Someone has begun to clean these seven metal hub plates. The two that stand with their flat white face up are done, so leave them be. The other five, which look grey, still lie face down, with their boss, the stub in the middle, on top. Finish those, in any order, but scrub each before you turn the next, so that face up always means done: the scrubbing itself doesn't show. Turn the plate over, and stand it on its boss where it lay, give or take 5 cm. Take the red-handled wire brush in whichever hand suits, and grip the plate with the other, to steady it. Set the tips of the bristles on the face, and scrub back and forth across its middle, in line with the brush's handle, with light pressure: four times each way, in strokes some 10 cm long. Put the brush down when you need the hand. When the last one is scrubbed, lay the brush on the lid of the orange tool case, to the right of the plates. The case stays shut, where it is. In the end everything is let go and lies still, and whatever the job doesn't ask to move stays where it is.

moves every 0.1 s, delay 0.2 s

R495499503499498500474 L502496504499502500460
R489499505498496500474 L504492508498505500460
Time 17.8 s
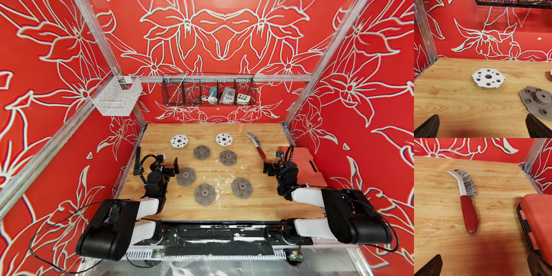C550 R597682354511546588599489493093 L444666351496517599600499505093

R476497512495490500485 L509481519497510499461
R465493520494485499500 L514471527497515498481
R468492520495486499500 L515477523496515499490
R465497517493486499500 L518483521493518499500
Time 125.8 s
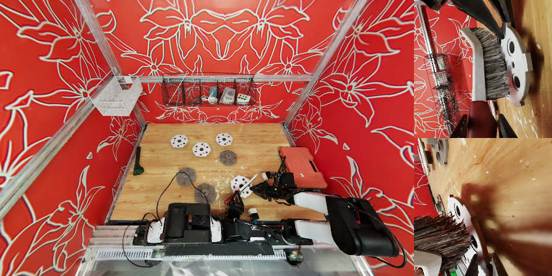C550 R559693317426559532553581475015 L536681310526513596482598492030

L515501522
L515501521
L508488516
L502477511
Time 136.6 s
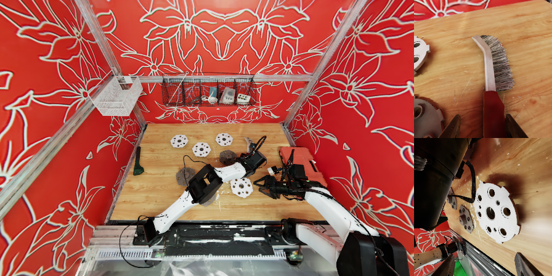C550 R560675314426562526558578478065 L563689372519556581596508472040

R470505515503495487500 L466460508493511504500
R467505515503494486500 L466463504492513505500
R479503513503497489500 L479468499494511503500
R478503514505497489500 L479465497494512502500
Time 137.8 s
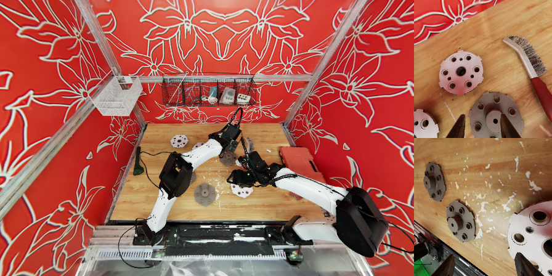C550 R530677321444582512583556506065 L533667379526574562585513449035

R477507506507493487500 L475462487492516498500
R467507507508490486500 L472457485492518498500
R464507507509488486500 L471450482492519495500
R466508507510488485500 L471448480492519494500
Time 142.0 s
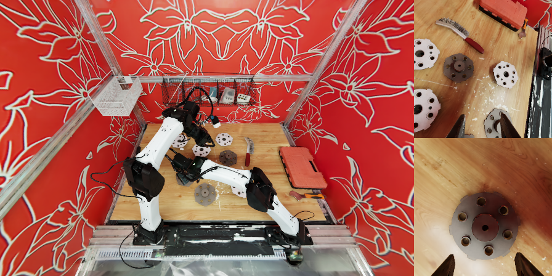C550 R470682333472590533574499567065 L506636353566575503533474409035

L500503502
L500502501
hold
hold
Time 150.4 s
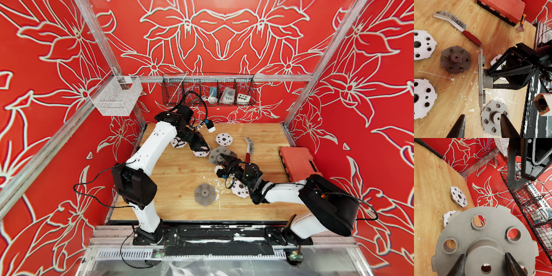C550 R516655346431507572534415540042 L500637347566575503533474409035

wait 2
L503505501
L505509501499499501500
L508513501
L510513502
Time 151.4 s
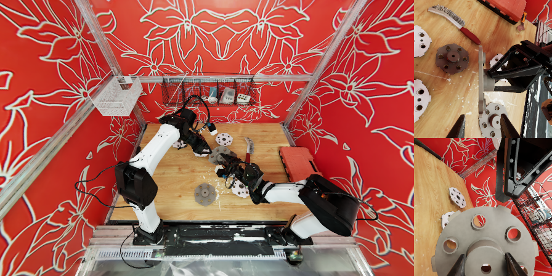C550 R516654346431506572535415540042 L503642347566575501534471410035

L504508505502499502500
L504510504
L505511503
L504507504
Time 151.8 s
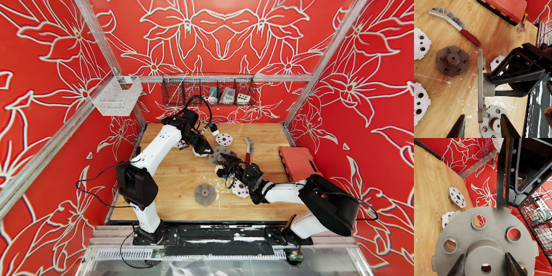C550 R516654346431506572535415540042 L505643347566575502534472410035

L502505504
L500503504
L500503504
L500503503
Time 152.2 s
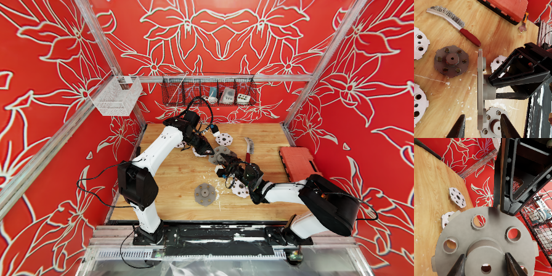C550 R516654346431506572535415540042 L506645347566575502534472410035

L500504503
L500503503
L500503502
L500502501
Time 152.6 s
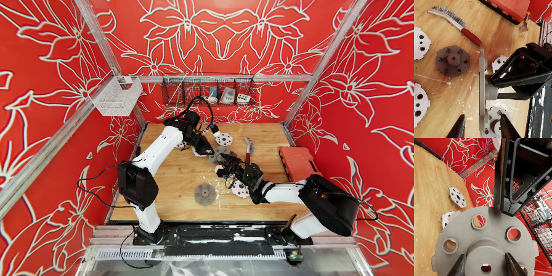C550 R516654346431506572535415540042 L506645347565576503535474410035

L500502501
hold
hold
L500501500499500500465
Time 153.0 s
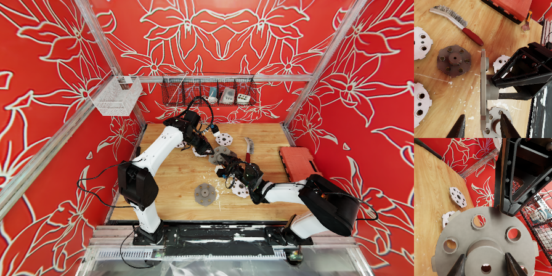C550 R516655346431506572535415540042 L506645348565576504535474410035

L500501500499500500465
L500501500499500500487
hold
hold
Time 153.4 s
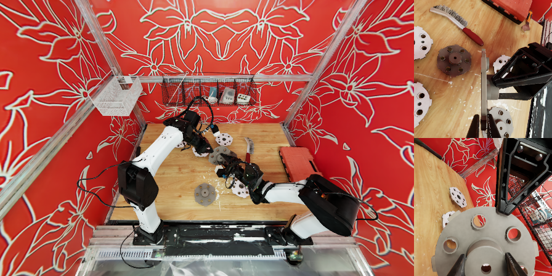C550 R516655346431506572535415540042 L506645348565576504536474410005

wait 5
R500499500500500500521
R500499500501500500521
R500499500501500501519
R501504498 L501496500
R501503498 L501496500
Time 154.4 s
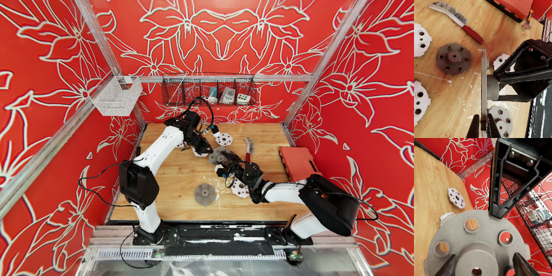C550 R516654346431505572535415540061 L505647348564577503536473411006

R501503498 L501496500
R501503498 L501496500
R503502494 L501496500
R505501489 L501496500
R511499481498502500500 L498490499503500501496
R516498474496503500500 L496483499505500503496
R523504483491507502500 L489471497509499507496
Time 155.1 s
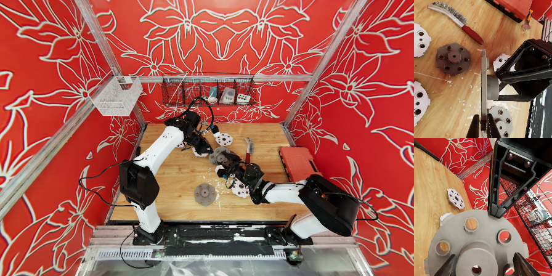C550 R517653345431504572536415539062 L506646348564577502536473411006

R529517498485510502500 L484462494513498511496
R534537514477514502494 L479470491517498514496
R537547522473516502494 L474479487519498517496
R530542518477513500500 L478487490515498513496
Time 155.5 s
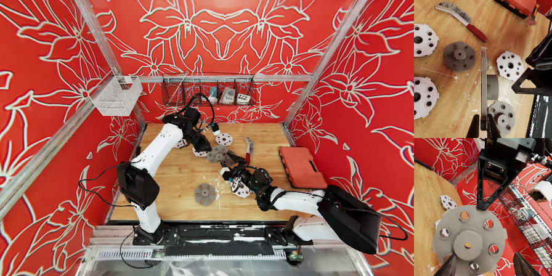C550 R522647340434498575545419537061 L503641348558581508538482409006

R529542517477513502500 L476501492516497515496
R531543518475514503500 L474512495517497516496
R536546522474517506500 L471517495521497519496
R537548523473519507500 L472510500525497519496
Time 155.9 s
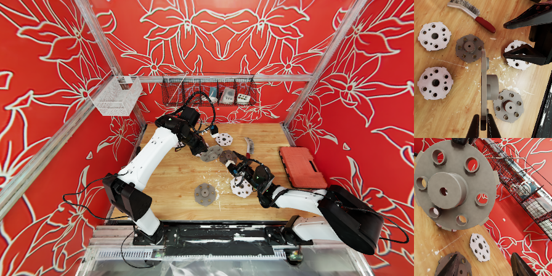C550 R530652347443505582556429543057 L497639343545587519539500408006

R535547522473519508500 L473504505529496518496
R534544521474520509500 L473502509530496518496
R534540521476521510500 L472507510530495518496
R533541519476521510500 L471511511530495519496
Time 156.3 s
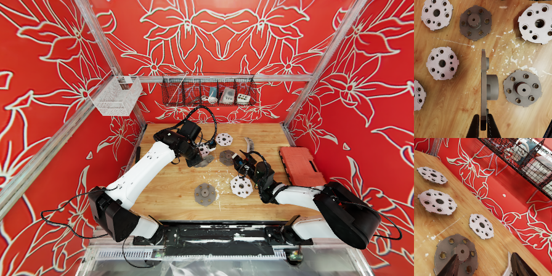C550 R541660354457516589570444544057 L488647336527591531536521409006

R533542517478522510500 L471516511530494518496
R532541515479522510500 L472518511530494518496
R524536508482517507500 L479507516527494512496
R524534507483518507500 L480506517527494511496
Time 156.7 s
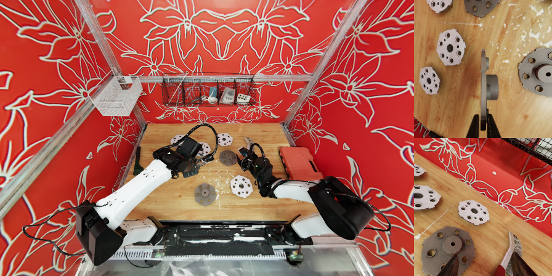C550 R549666361471525593584461537057 L480657332509588547527543414006

R525533508483519508500 L480506517529494511496
R523532507485517505500 L483503515526494509496
R526534506484518506500 L481507513526494511496
R525535504484519506500 L481506515528493510496
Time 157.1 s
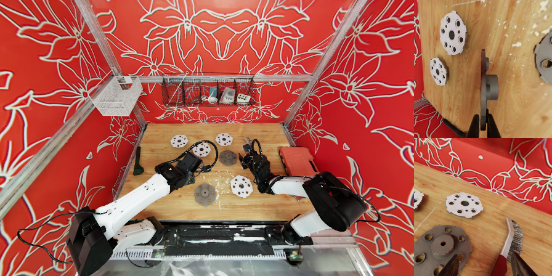C550 R554670365482531593593474526057 L473666331497580560518559421006

R522532503486517505500 L483501514526493508496
R522533502486519505500 L485500513523493506496
R522533500487519505500 L490495516522493503496
R521531499487518504500 L492495515521493501496
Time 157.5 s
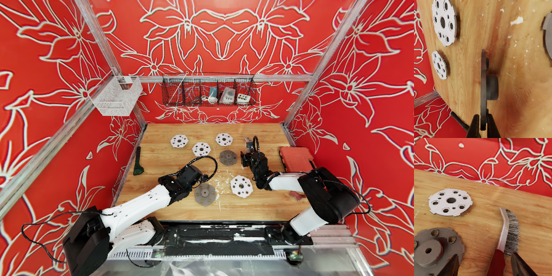C550 R558674368493536593598485513057 L468676330488572568509569428006

R521530498488518504500 L493497513517493501496
R521528498488517503500 L494497513515493500496
R520528497488516502500 L494499512512493500496
R519527496488514501500 L494500509511494500496
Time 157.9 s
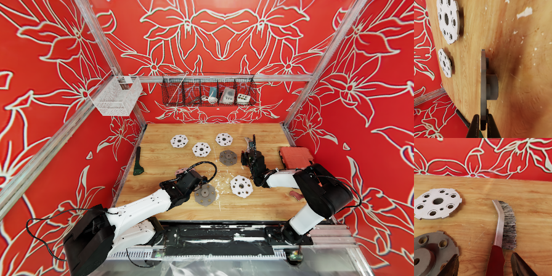C550 R561678370503540592600495500057 L467679331486565575507576435006

R517526494489512499500 L494500507509495500496
R516525493489511499500 L493502506508495500496
R516525493489510498500 L493504505507495500496
R516524494489510499500 L493506504506495500496
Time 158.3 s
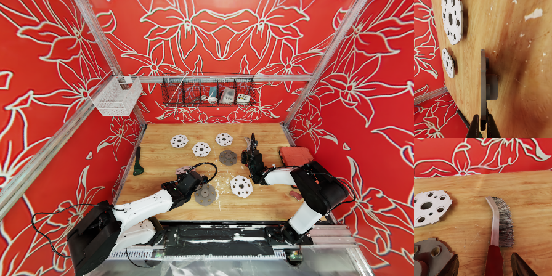C550 R563680372509543590599501489057 L468680333486562578508579439006

R515523493490509498500 L492505503505495501496
R514522492490507496500 L492504501504496501496
R512521491490505495500 L491504500503496501496
R511519491491504494500 L491503499503496501496
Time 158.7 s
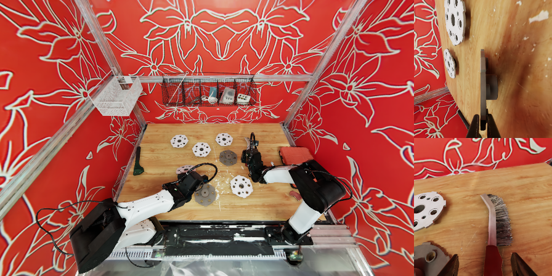C550 R564682373513545588598505483057 L468681334486559579509580441006

R510518491491504494500 L492503499503496501496
R510518491491503494500 L492503499503496501496
R509517492491503495500 L491503500502496502496
R507514493493502496500 L492502500502496502496
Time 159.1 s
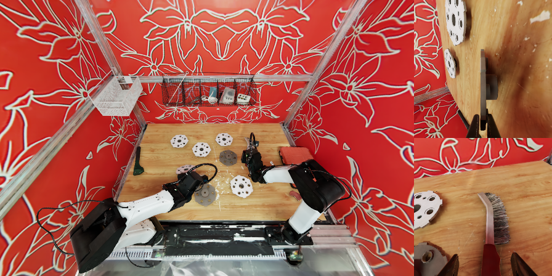C550 R565683372515546587598504481057 L468681334486559580510581442006

R505510494495501497500 L494501499501497502496
R503506496497500498500 L495501499
R502503497 L496500499
R501502498 L498500500
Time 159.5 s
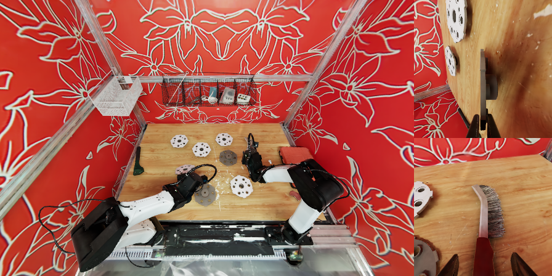C550 R567686371519550584598499479057 L467682334484557580510582444006

hold
hold
hold
hold
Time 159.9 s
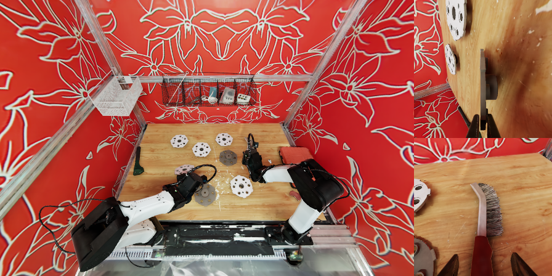C550 R567686370519551584598498479057 L466682334482557580510582444006

hold
R500503502500501500500 L501504498500500500519
R500505506 L502508497500500500519
R500511513500503500500 L502516494500500500514
R500512519501504501500 L505519494
R498505521503504502500 L507514497502500496500
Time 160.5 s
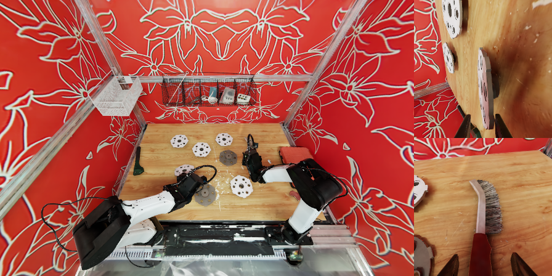C550 R568689370520553583598497478057 L465684333480558579509582443023

R498500517505504503500 L508510499503500495500
R498498514506503503500 L509507500504500494500
R498499512505503502500 L510507500504501494500
R498499511505503502500 L509507500503501494500
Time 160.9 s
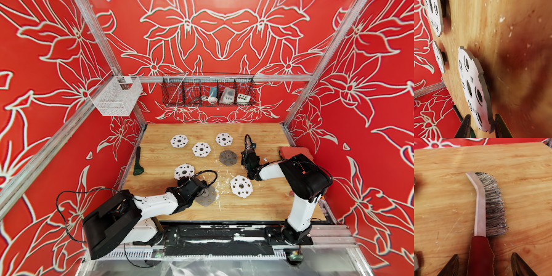C550 R568694373522554581597495476057 L465690330479558578507581442023

R498497511505503502500 L508504501503501494500
R498496511505502503500 L509504501503500495500
R497498510505502503500 L509504501503500495500
R497499509504501503500 L508506500502501495500
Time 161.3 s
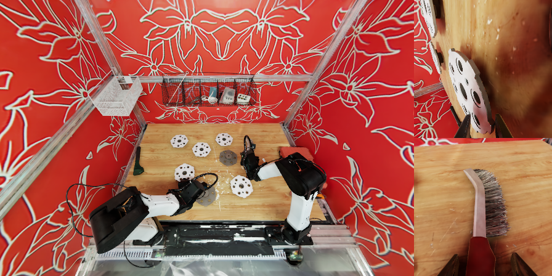C550 R568697374524554581597495475057 L465693329479558579507581442023

R497498509504501503500 L507504501502501495500
R497495508504501502500 L506502501502501496500
R497495507503501502500 L507500501501501496500
R498495507503501502500 L506499501501501496500
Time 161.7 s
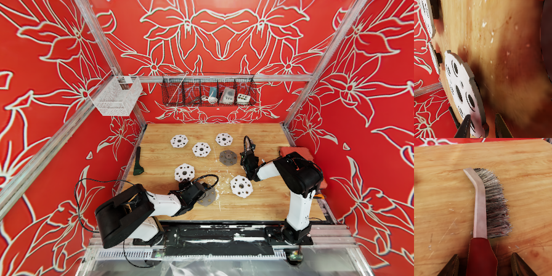C550 R568698374524553581597496475057 L466695329479557579508582443023

R498495507503501502500 L506500500501501497500
R498495507503501502500 L506500501501501497495
R498496506503501502500 L505500500500501497495
R499496504 L503500500500501498494
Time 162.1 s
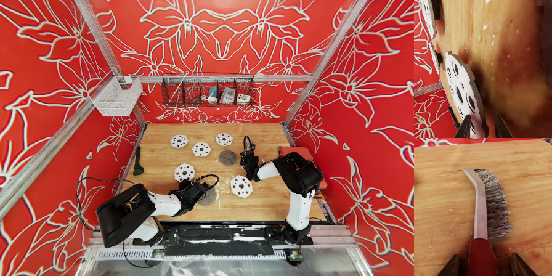C550 R568698375524553582597496475057 L467695329480557580509582444022

R499498502 L502501500499501499494
L502501500499501499494
L501501499499501499495
L501501499499501499495
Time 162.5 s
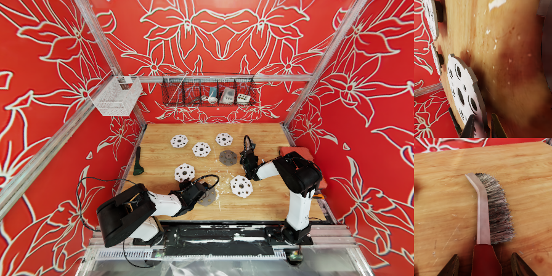C550 R567697376523551583597498474057 L467695329481556581510583445014

L501502499499501500495
L501502499499501500507
L501502499
L501502499
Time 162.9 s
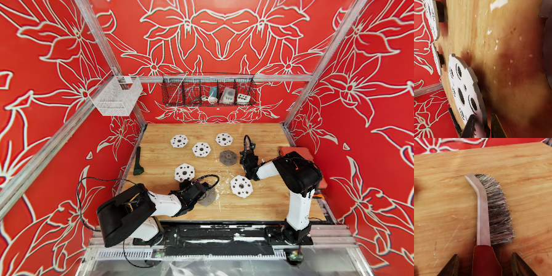C550 R567697376524551583596498474057 L467694329481556581511583445014

hold
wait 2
R500500500500500500460
R500500500500500500460
R500500500500500500463
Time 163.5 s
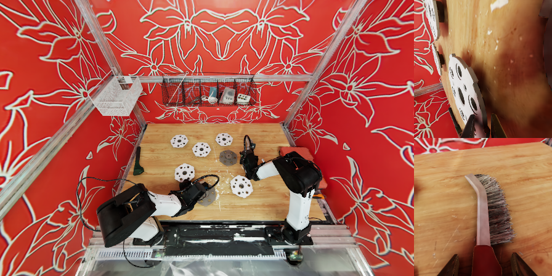C550 R567697376524551583596498473047 L467694329481556581511583445014

R500500500500500500472
R500500500500500500472
R500500500500500500472
hold
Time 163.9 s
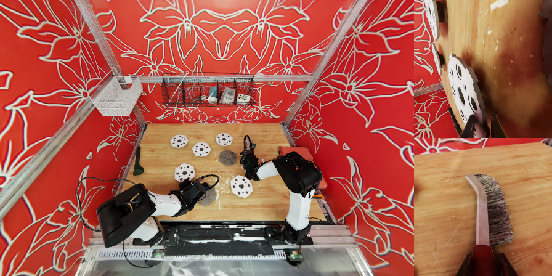C550 R568697376524551583596498473030 L467694329481556581511583445014

hold
R500495500
R500490500
R499477500
R498464499500499501490
R490456496500496506490
R481453496501494511490
R469460492500490517490
R460470488498487521490
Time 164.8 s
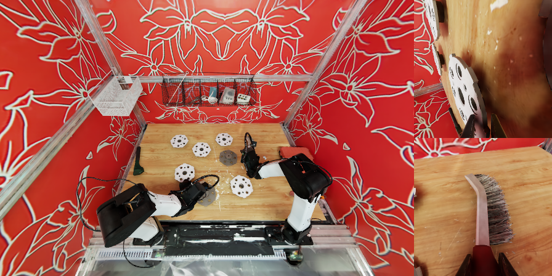C550 R567690375523553582597499474030 L467694329481556581511583445014

R453476484497484524490
R450477483497482526490
R449476482497482527490
R449475480497482527490
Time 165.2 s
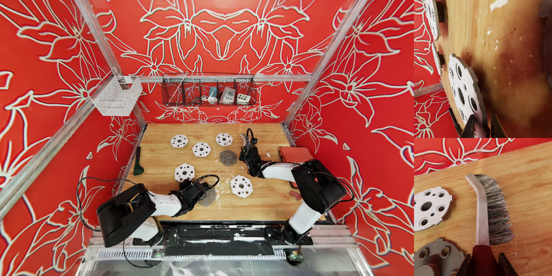C550 R558682373505556583597516483030 L467694329481556581511583445014

R448476479495482527490
R448478478494481526490
R448479477493481526490
R447476478493480526490
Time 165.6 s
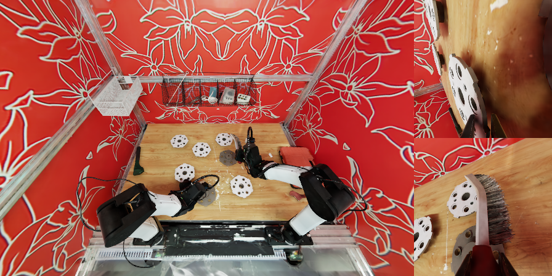C550 R545677369480558579592539495030 L467694329481556581511583445014

R446472479493480526490
R445467480494480527490
R445465481494480527490
R445467479493479526490
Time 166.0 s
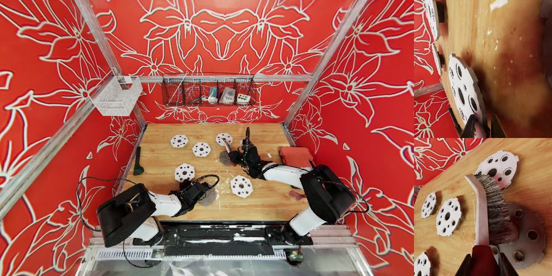C550 R533676363457559568582558502030 L467694329481556581511583445014

R444470479492478525490
R444473479490477524490
R444476478489477523490
R445475477489476522490
